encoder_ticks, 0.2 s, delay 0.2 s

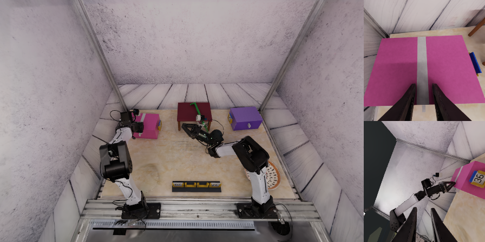R joints 35 121 61 81 -33 85, 387 72 244, 34 89 31, 38 17 -91, 25. L joints 13 106 75 -15 13 13, 491 379 126, 71 -7 -70, -10 -100 0, 30. Camera -139 71 902, 65 2 -76, 0 -100 -2
2449,3423,2745,2971,1674,3018,25,2191,3249,2896,1873,2200,2194,30

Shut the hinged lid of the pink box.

2449,3423,2745,2971,1674,3018,26,2201,3184,2912,1774,2203,2197,30
